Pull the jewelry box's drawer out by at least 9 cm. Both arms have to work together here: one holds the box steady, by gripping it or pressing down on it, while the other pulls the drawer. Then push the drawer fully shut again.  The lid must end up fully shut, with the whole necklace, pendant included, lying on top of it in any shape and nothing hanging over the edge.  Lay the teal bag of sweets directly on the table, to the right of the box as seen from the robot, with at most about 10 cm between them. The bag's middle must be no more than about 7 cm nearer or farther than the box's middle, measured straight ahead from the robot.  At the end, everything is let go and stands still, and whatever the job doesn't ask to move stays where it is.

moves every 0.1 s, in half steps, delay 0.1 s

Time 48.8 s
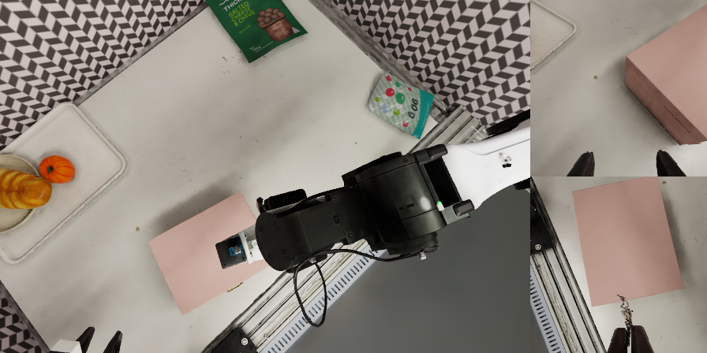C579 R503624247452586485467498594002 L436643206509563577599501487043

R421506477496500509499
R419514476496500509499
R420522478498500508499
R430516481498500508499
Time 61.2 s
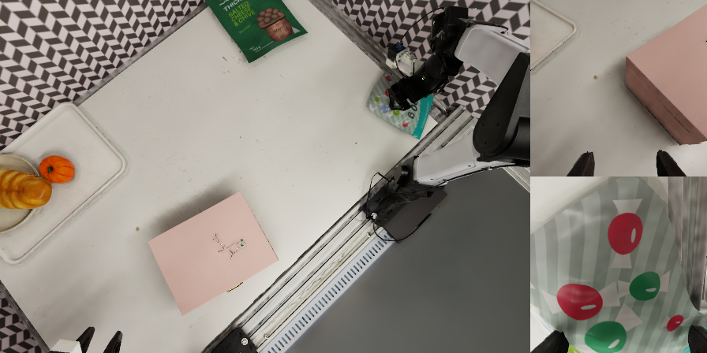C579 R600684337501600499583500556080 L436643206509563577599501487043

R443530470
R431530465
R416530454496502505500
R410530444492506507500
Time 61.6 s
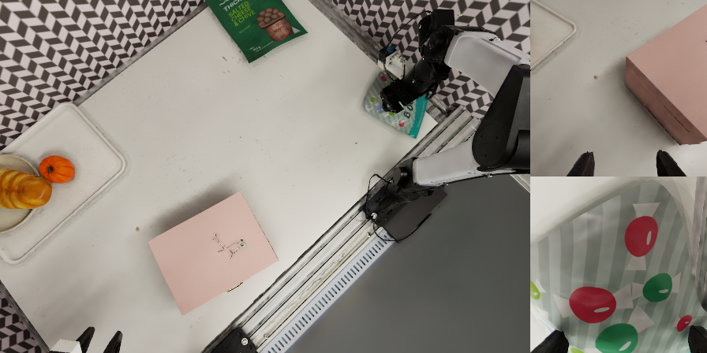C579 R594685336504600504581494559080 L436643206509563577599501487043

R417528438490508507500
R415528432489508508500
R415528428486510508500
R422526428484510509500
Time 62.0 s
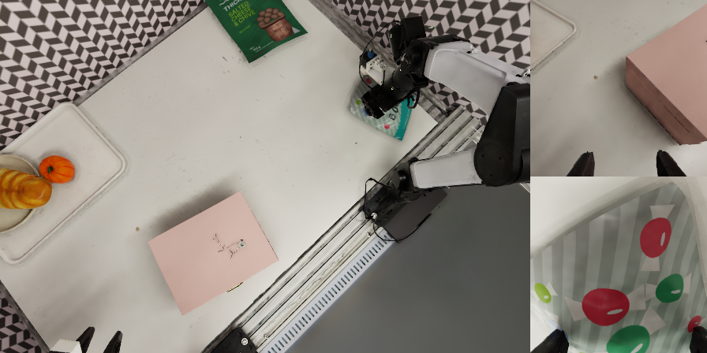C579 R579685332504600508580492560081 L436643206509563577599501487043

R424526423483510507500
R426526415481512508500
R434526415481510508500
R434526408481510508500
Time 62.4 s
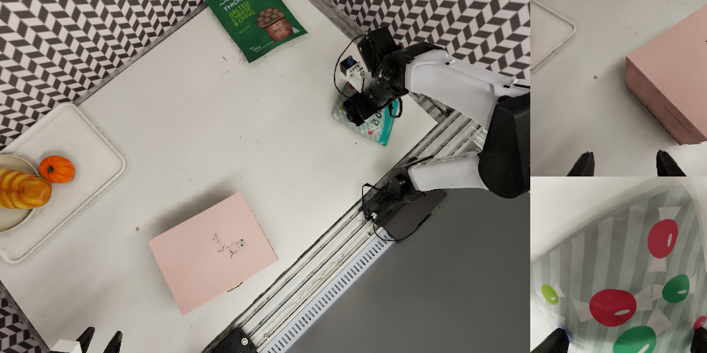C579 R569685328504600509580491560081 L436643206509563577599501487043

R435526401479512507500
R442526402479510507500
R446528397478510505500
R450528391477512503500
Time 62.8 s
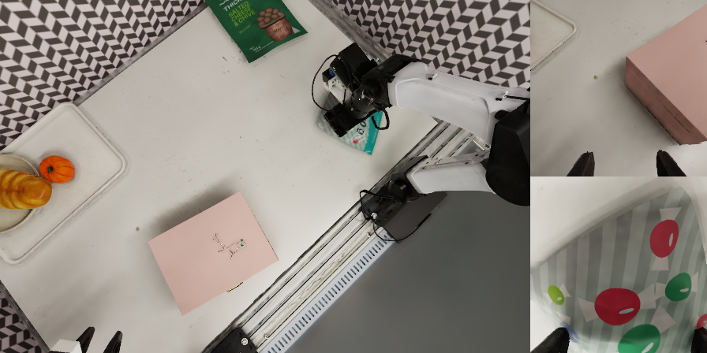C579 R558685320502599511580491560081 L436643206509563577599501487043

R454528395477510503500
R457528391474512503500
R456528390474512503500
R460528392474512503500
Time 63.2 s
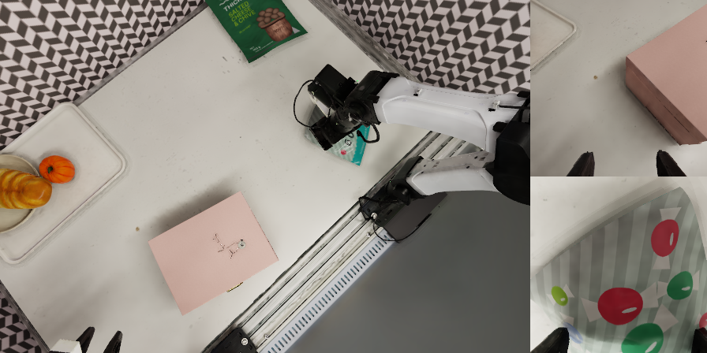C579 R550684313502599513580491560081 L436643206509563577599501487043

R457528391471512502500
R454528391471514502500
R456528394471512502500
R451528392472512504500
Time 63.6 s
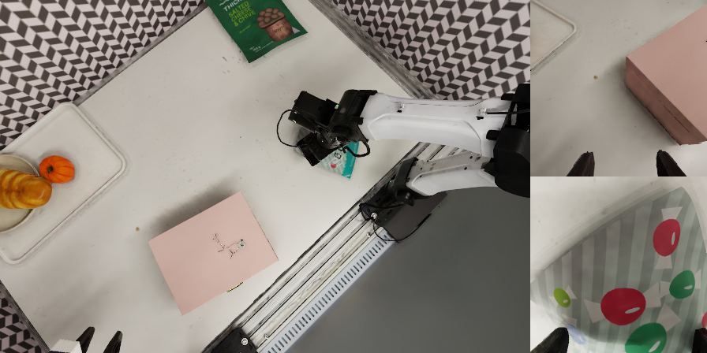C579 R542684303503599513579489560081 L436643206509563577599501487043

R445528391471514505500
R449528398471512505500
R444528396472512506500
R442528397473512508500
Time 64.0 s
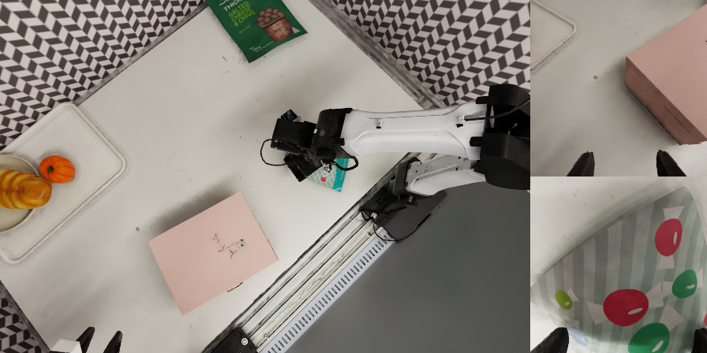C579 R536685295505599513580488559081 L436643206509563577599501487043

R439528396473510508500
R454528416473510510500
R458528423473510510500
R458528427473510510500
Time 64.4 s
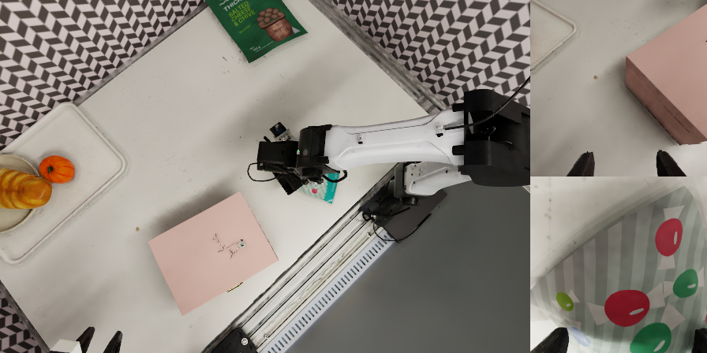C579 R530684288506599513581488558081 L436643206509563577599501487043

R455528425473506510500
R455528426473506510500
R460528431474506512500
R461528432474506512500
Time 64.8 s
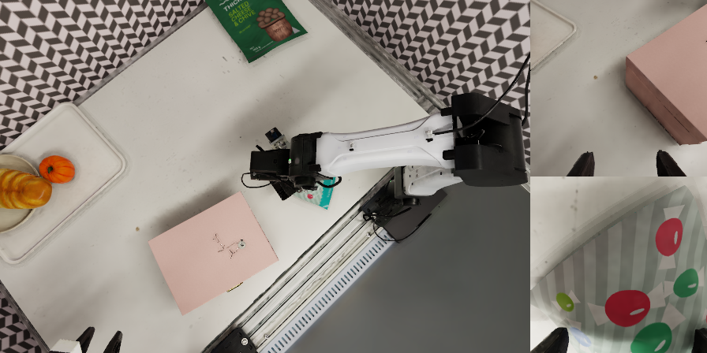C579 R527685285507599512581487557081 L436643206509563577599501487043

R462528434474504512500
R460528435474504512500
R460528435474504512500
R463528440475504513500
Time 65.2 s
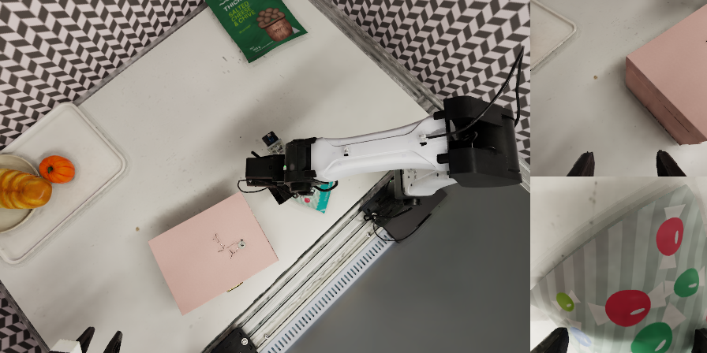C579 R526685282507599512581487557081 L436643206509563577599501487043

R465528444475504513500
R469528446475504513500
R470528448475504513500
R470528448475502513500
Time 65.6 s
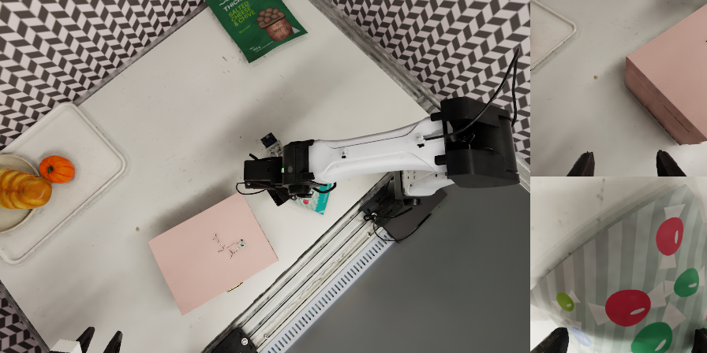C579 R525685282507599512582487556081 L436643206509563577599501487043

R470528448475502513500
R470528448475502513500
R470528448475502513500
R470528448475502513500
R470500448475502513500
R470474448475502513500
R470448448475502513500
R481426460482502510500
R496420463496492514500
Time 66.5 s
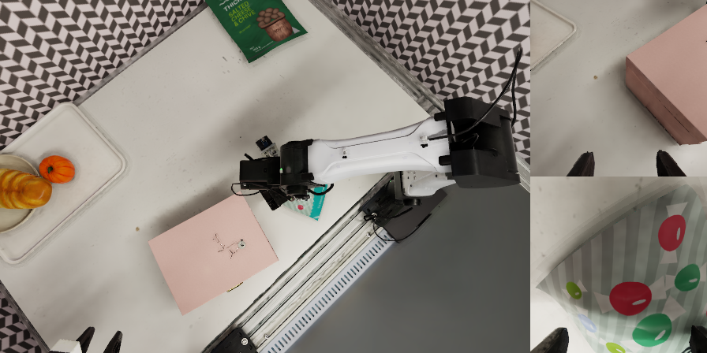C579 R519678276500600503582499557081 L436643206509563577599501487043

R515422460507482517500
R525430454513472520500
R525436462520470524500
R524444469524472523500
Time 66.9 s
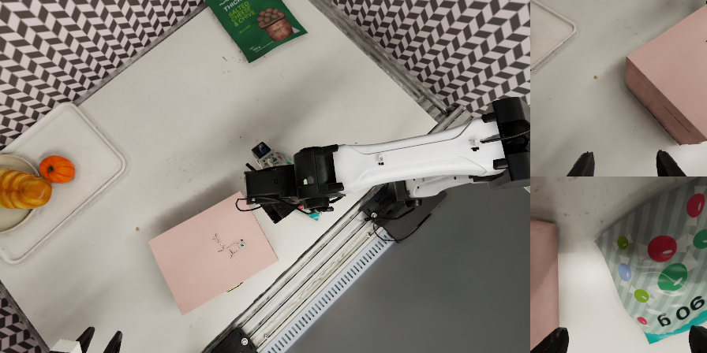C579 R519667269487599504574507567081 L436643206509563577599501487043

R524450473527470524500
R521450475527470524500
R517448477528470526500
R515446478529470528500
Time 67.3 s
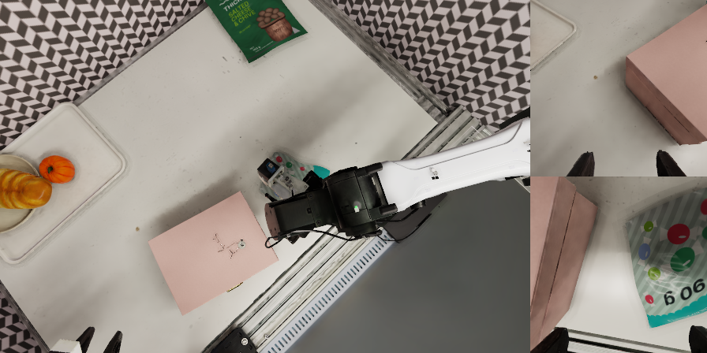C579 R521657262472595511560509580081 L436643206509563577599501487043

R514446479529470528500
R512444480530470529500
R510442481528472530500
R506438478529472532500
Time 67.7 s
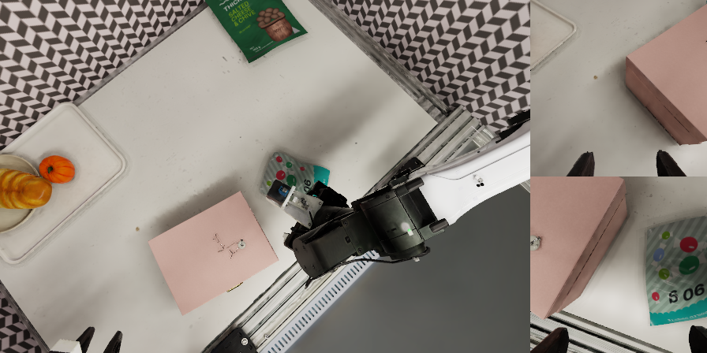C579 R523649256457589514543506590081 L436643206509563577599501487043

R504434478527472533500
R501428477526470536500
R498424476524470537500
R496440488519482531500
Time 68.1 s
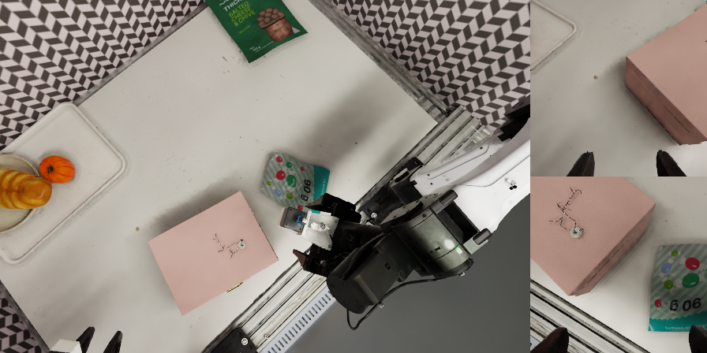C579 R525641250443580515525500597081 L436643206509563577599501487043

R492458498511492521500
R489474506506500515500
R491480505502500512500
R494482501499502512500
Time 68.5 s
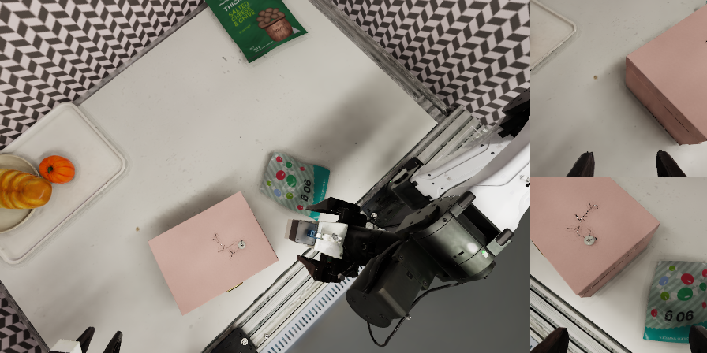C579 R524638250438577516521496598081 L436643206509563577599501487043

R494482501499502510500
R495484498499502510500
R496488497498500508500
R496492497
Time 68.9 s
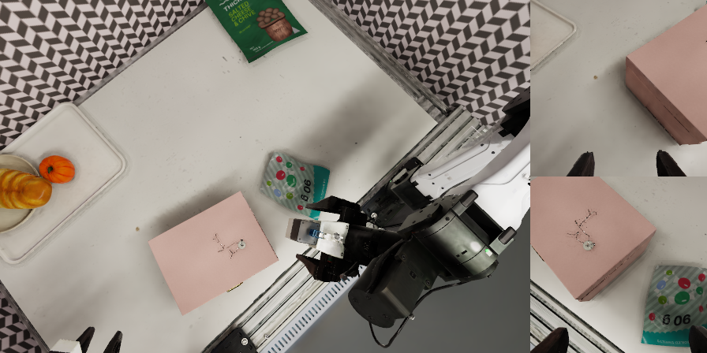C579 R524636250435574517521496598081 L436643206509563577599501487043

hold
hold
R500506500
R502506499
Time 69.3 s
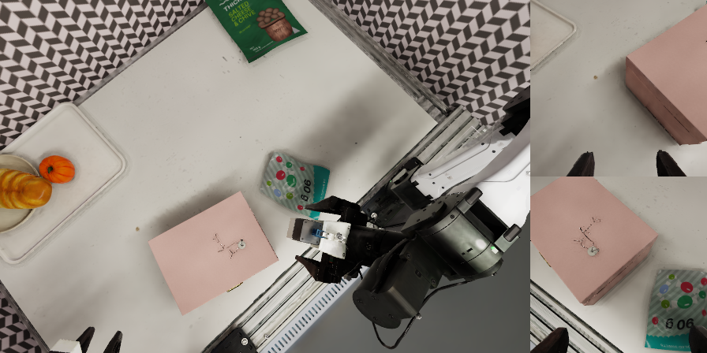C579 R523635250434573516521498598081 L436643206509563577599501487043

R503506501
R503506501
R503506501
R503506501
R503506501
R503506501
R503506501
R503506501
R500504500
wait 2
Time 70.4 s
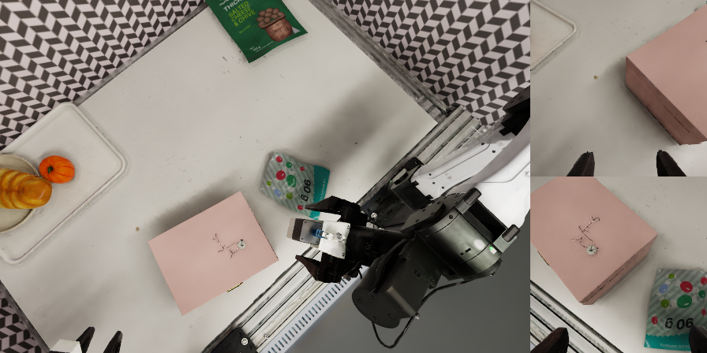C579 R523636250434573516521497598081 L436643206509563577599501487043

hold
hold
hold
hold
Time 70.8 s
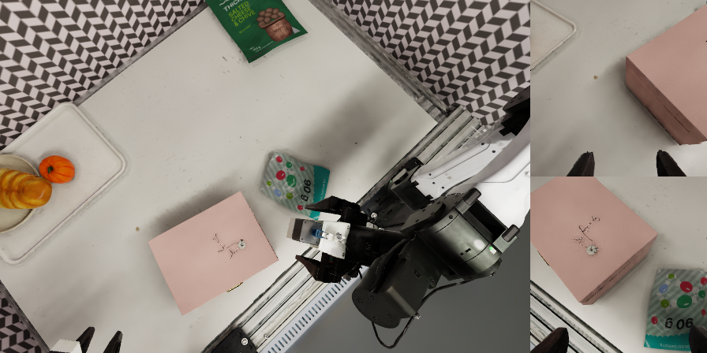C579 R523636250434573516521497598081 L436643206509563577599501487043

hold
hold
hold
hold
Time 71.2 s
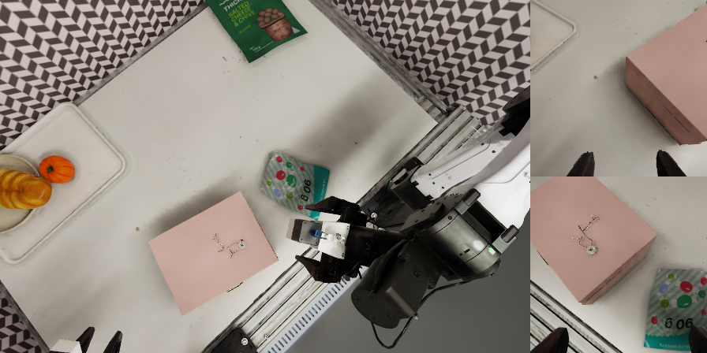C579 R523636250434573517521497598081 L436643206509563577599501487043

hold
hold
hold
hold
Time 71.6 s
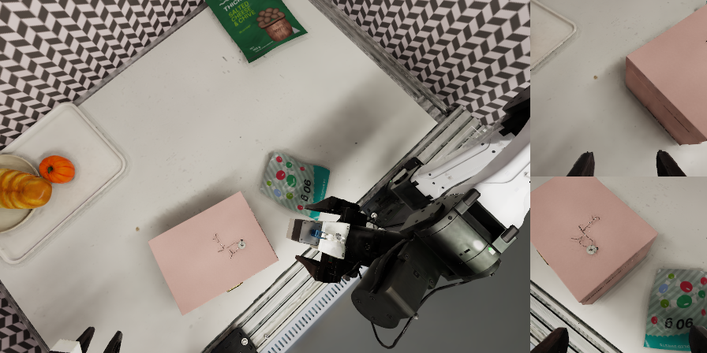C579 R523636250434573517521497598081 L436643206509563577599501487043

done
